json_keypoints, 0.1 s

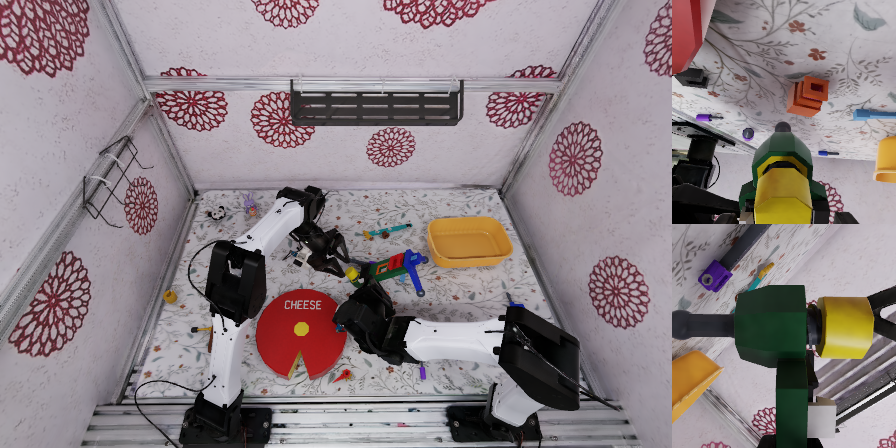R 295 -37 144, 95 -9 -29, 28 65 70, 12. L 345 36 136, -29 -64 -71, 95 -30 -11, 45. Camera -129 61 885, 64 -1 -77, -1 -100 0
{"right": {"points": [180.1, -25.8, 179.0, 290.1, -47.1, 133.0, 298.9, -26.2, 155.6]}, "left": {"points": [379.7, 112.9, 220.9, 375.5, 25.8, 132.3, 314.3, 45.4, 139.6]}}

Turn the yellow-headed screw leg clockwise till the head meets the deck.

{"right": {"points": [180.2, -25.9, 179.1, 291.8, -43.4, 137.4, 297.3, -30.3, 151.5]}, "left": {"points": [375.1, 104.7, 214.3, 371.0, 15.8, 127.6, 310.3, 35.5, 134.1]}}
